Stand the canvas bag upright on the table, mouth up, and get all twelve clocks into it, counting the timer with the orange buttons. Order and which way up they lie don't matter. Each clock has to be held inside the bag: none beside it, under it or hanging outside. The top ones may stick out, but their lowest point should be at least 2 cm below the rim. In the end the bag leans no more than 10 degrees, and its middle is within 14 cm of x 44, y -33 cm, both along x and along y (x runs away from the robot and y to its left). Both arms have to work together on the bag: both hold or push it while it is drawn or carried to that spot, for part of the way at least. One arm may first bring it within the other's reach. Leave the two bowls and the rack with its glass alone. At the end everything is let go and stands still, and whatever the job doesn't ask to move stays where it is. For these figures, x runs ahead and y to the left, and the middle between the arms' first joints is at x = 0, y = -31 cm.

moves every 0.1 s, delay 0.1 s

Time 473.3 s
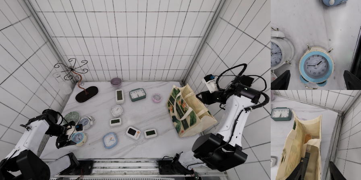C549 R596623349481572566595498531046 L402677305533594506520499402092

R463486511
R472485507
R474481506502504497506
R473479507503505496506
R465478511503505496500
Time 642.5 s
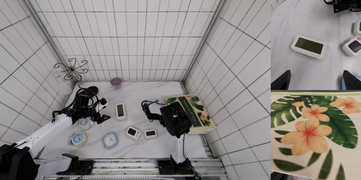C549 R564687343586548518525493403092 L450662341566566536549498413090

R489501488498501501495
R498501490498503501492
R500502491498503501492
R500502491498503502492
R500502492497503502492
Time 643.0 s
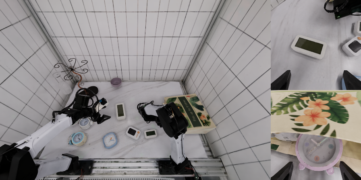C549 R559686342586547521527494404080 L450662341566566536549498413090

R500502493498502501492
R500501495498502501492
R500501497499501501494
hold
hold
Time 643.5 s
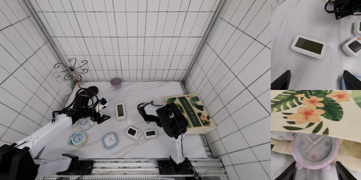C549 R560687340585549518525493403067 L450662341566566536549498413090

hold
hold
R500500499500500500495
R500500500500500500495
R500500500500500499492
R501499500500500499492
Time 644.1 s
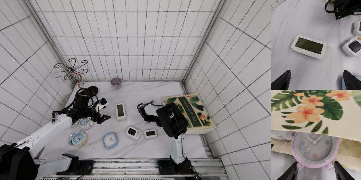C549 R559687340585549518525492403061 L450662341566566536549498413090

R500499500500500499492
R500500500500500500492
R500500500500499500492
R500500501500499500492
R500500501500499500492
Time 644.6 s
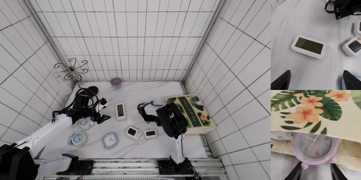C549 R560687339585549518525492403046 L450662341566566536549498413090

R500500501500499500494
hold
hold
hold
hold
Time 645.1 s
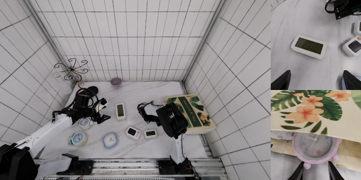C549 R560687339585549518525492403040 L450662341566566536549498413090

R506500503501502500500
R513499504501504500500
R518499506501506500500
R520499507501506500500
R513498507501504499500
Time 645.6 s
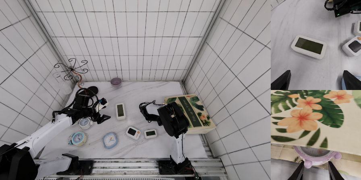C549 R563687340586549514521491403040 L450662341566566536549498413090

R505498507
R486492504502493499500
R475489501501488499500
R468486499501485499500
R477486499502489500500
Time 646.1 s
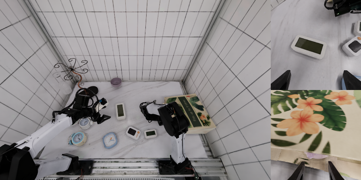C549 R560687340585549519527490404040 L450662341566566536549498413090

R483485499503491500500
R487485498502492499500
R486486498502492499500
R485486499502492499500
R489487499502494499500
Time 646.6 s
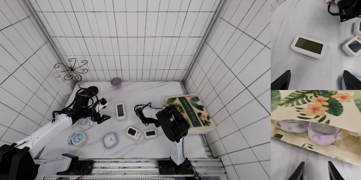C549 R553684339582550528537492407040 L450662341566566536549498413090

R492488499501495499500
R492488498501495499500
R492488498501495499500
R491488498501494499500
R494489499501496499500
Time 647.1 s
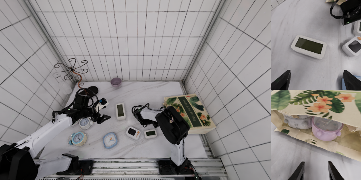C549 R550683338580550532542492409040 L450662341566566536549498413090

R497490499501497499500
R499491500
R500491500
R500491500
R500491500
R499492500
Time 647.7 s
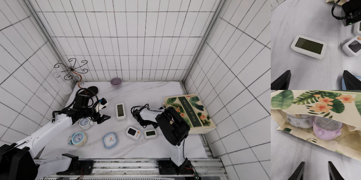C549 R549682338580550534544491410040 L450662341566566536549498413090

R500495500
R500498500
hold
hold
hold
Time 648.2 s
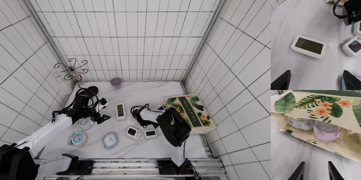C549 R549681338580549535545492411040 L450662341566566536549498413090

hold
R504486502500498501500 L512504495500502502500
R508472504499495502500 L525508489499504503500
R512460505499493503500 L535511485499505505500
R515456507498491503500 L536514486498504505493
R517460508496490502500 L534515490498502506493
R516463509495489502500 L534517492498502506500
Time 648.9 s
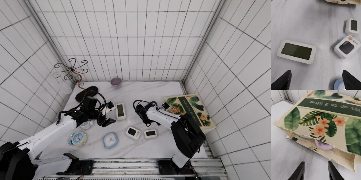C549 R552667339575552541551496414040 L462664334566569529541499409085

R515465510494488503495 L534517492498502506500
R514465511494487504495 L535513493499502505500
R513466513494486506500 L536509495500501505500
R511464516495485507500 L539506497501501504493
R510463519496483509500 L540505497502502504493
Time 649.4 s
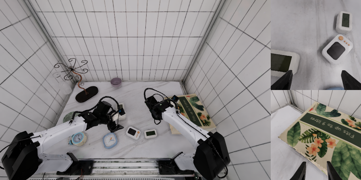C549 R562651339568556547561492421036 L476672326561576520533498406082

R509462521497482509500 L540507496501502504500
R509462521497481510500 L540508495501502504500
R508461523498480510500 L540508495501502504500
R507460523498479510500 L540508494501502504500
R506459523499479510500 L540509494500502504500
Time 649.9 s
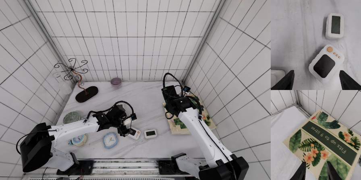C549 R571636342556565551572492431036 L491676320557581514525499403077

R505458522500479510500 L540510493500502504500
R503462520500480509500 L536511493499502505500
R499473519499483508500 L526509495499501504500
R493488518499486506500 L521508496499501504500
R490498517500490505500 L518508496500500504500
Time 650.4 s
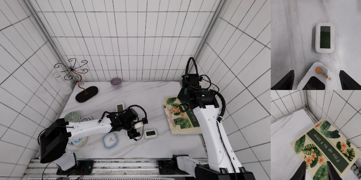C549 R577621345542571557583496444036 L506679316554583510519499402077

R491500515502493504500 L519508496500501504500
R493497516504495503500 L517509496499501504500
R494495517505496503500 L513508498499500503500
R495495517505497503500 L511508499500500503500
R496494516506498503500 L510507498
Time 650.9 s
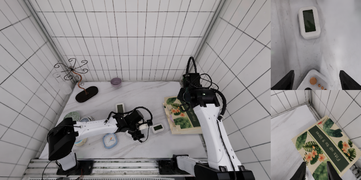C549 R575623345538573557586496449036 L511681314552585508516499401077

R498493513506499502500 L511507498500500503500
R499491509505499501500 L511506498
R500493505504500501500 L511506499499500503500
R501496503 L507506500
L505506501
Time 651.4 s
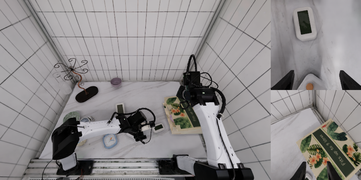C549 R575620349535571561586500450036 L514681312551586507515499401077

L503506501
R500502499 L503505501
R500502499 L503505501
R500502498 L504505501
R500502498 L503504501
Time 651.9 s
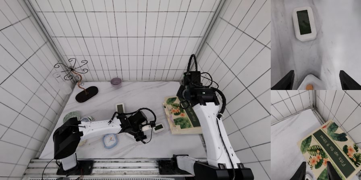C549 R575620349535571561586501450036 L514682312550586506515499401077

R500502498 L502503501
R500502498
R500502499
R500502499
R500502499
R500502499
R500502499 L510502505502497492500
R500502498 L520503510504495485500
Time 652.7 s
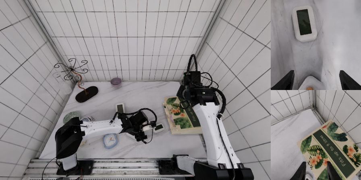C549 R575620349535571561586501450036 L515683313550586507516499401077

R500502499 L527506513506492478500
R501502499 L531506515506491475500
L535504518507491473500
L539499520508491470500
L539505519508491472500
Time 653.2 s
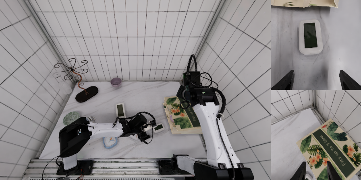C549 R575621349535571561586500450036 L524688317566573516524499403077

L537512517507492475500
L532513513506495481500
L525510511505496486500
L517496509504498489500
L509495506502498494500
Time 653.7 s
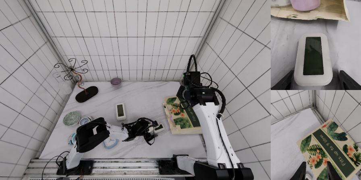C549 R575621349535571561586500450036 L535696321579557525531499405077

L503496503501499496500
L502496502
L502496502501500497460
L502497502501500498460
L501498501501500498480
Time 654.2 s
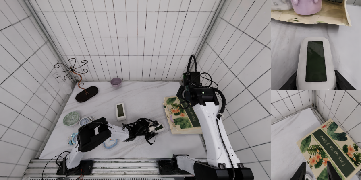C549 R575621349535571561586500450036 L537696322580554526532498405056

L501498501501500498484
L500498501501500499484
L500498500501500499484
hold
hold
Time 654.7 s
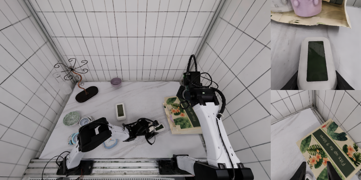C549 R575621349535571561586500450036 L537695322581553526532499405054

hold
L498501499
L498501499
L499483501
L499464503
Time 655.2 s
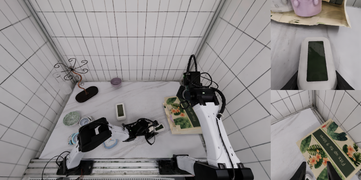C549 R575621349535571561586500450036 L537696322581553526532499405054

L498453515498505499490
L499443527497508497490
L501445534497511495490
L498458531497511496490
L498472517497513498490
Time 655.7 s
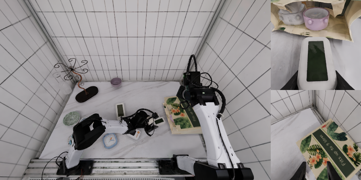C549 R575621349535571561586500450036 L536684332582552523529496404054

L499479507496513499490
L502482502497512499490
L505486500498509499490
L507492500498507499490
L508496501498505500490
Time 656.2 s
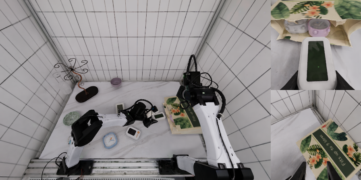C549 R575621349535571561586500450036 L536678337585551514520493402054

L509498502498505500490
L508499503498504501490
L508499504498504500490
L506498503498503500490
L503498501498503500490
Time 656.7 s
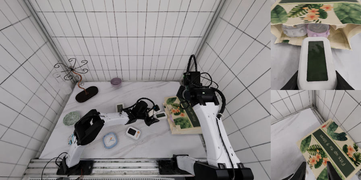C549 R575621349535571561586500450036 L539678338585551511518492402054

L501498500498503500490
L501497500499503500490
L501497501
L501496501
L501497501
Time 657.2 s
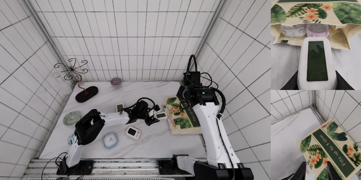C549 R575621349535571561586500450036 L540678338585551510516492402054

hold
hold
L500502499
hold
hold
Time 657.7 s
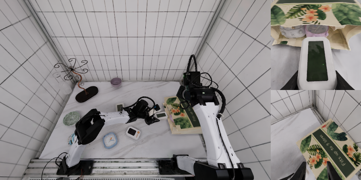C549 R575621349535571561586500450036 L540677338586551508515491401054

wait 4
L508499502499501501490
L515500503497503502490
L522501504497503502490
L523505501497503503490
L523509499497502504490
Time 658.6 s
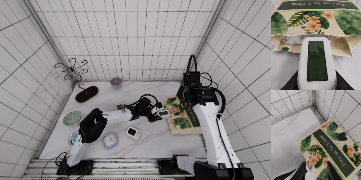C549 R575621349535571561586500450036 L546675341586550507513491401054

L524509498497502504490
L526505496498502503490
L525504495498501503490
L516505494498501503490
L514506496498500504490
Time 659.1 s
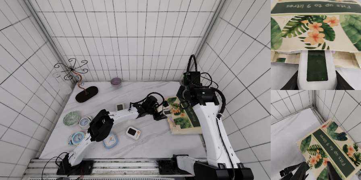C549 R575621349535571561586500450036 L555676343585552504511490401054

L512506497498499504490
L513506498499499504490
L509507496499499504490
L507507495499499504490
L507508496499499504490
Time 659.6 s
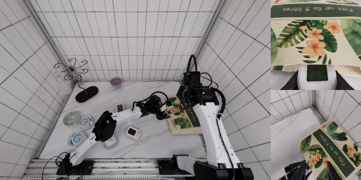C549 R575621349535571561586500450036 L560676344585553503510490401054

L508508497499498504490
L509509497499498504490
L509509496499498504490
L506508496499499504490
L503509495499499504490
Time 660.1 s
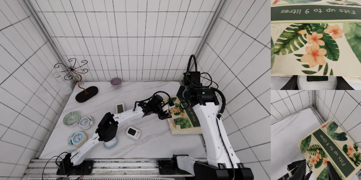C549 R575621349535571561586500450036 L564676345584554503510490401054

L500509495499499504490
L500508496499498503490
L501506496
L501506496
L501506496
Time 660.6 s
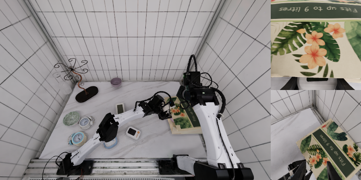C549 R575621349535571561586500450036 L564677344583556503511490401054

L500505497
L499505499
L498504500
L498503501
hold
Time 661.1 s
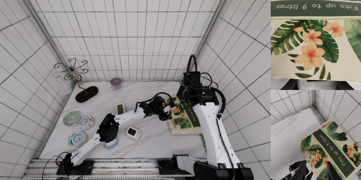C549 R575621349535571561586500450036 L564678343582556504512490401054

hold
L499502500
L499502500
L499502500500500500515
L498502500500500501515
L499500500500500501512
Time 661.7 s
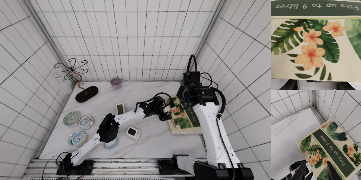C549 R575621349535571561586500450036 L564679343582557504512490401062

L501494501
L501493502
L502492502
L502492502
L502493502
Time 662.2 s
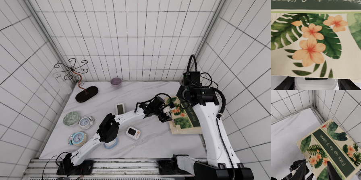C549 R575621349535571561586500450036 L564680343582558504512489401067

L501496501
hold
L488501498
L478500497
L478497496
